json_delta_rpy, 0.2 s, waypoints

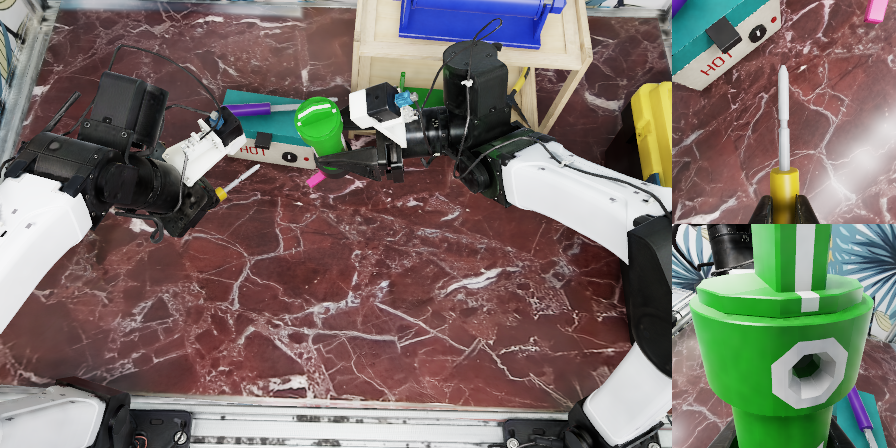R 327 34 215, -4 99 -16, 98 7 19, 40. L 281 187 150, 32 -34 -88, -73 -68 0, 15. Camera -49 19 822, 41 0 -91, 2 -100 1

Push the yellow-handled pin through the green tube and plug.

{"right": {"position": {"x": -0.2, "y": 0.0, "z": 0.1}, "grip": 0.00}, "left": {"position": {"x": 0.5, "y": -9.0, "z": 42.7}, "rotation": {"roll": -2.3, "pitch": -5.7, "yaw": -9.2}, "grip": 0.00}}
